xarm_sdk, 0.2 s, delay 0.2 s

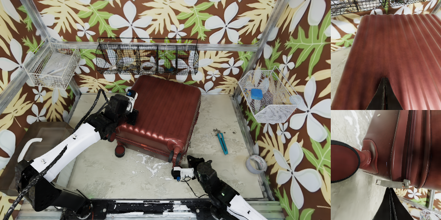R 216 -181 105, 84 33 -44, 43 10 90, 0. L 382 89 258, 72 -28 -63, -37 -93 0, 0. Camera -110 -55 899, 62 0 -79, 0 -100 1
right.set_servo_cartesian([215.7, -180.6, 105.2, 115.9, -3.2, 110.1])
right.set_gripper_position(0)
left.set_servo_cartesian([382.2, 88.9, 258.4, -179.6, -51.0, -21.9])
left.set_gripper_position(0)

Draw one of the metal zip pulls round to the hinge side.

right.set_servo_cartesian([212.4, -177.3, 116.3, 109.9, -4.8, 99.9])
left.set_servo_cartesian([379.9, 89.9, 252.6, -179.5, -49.6, -21.9])
left.set_gripper_position(5)
